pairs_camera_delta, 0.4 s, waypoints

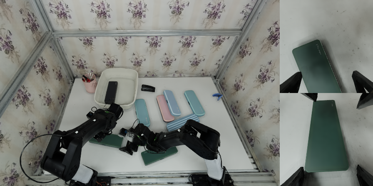R -92 278 887, -81 21 55, 24 -74 63, 87. L -216 215 879, -38 39 84, 56 -63 55, 86. Camera 878, 1 -64 -77

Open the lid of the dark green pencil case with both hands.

R: position x=-24 y=+2 z=+3 rotation rx=-0.5 ry=-2.0 rz=-0.9 grip=+1 | L: position x=+0 y=+0 z=+0 rotation rx=-0.3 ry=-0.2 rz=+0.0 grip=+1
